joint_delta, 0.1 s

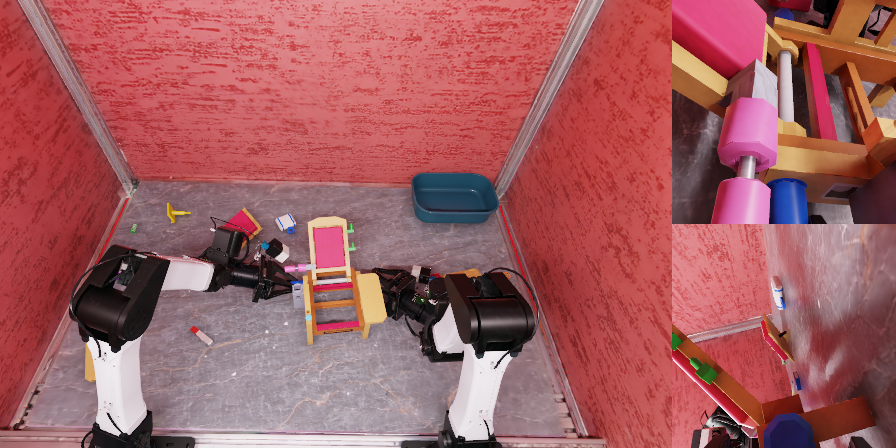R joints 3 115 25 76 -43 91, 371 -169 56, 67 72 -20, -26 -3 -96, 50. L joints -17 118 60 7 62 31, 356 36 53, 2 -93 -36, -96 -11 25, 18. Camera -117 -55 872, 63 -1 -78, 1 -100 2

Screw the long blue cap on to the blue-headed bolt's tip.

R509509508500516500465 L500500500500500500494
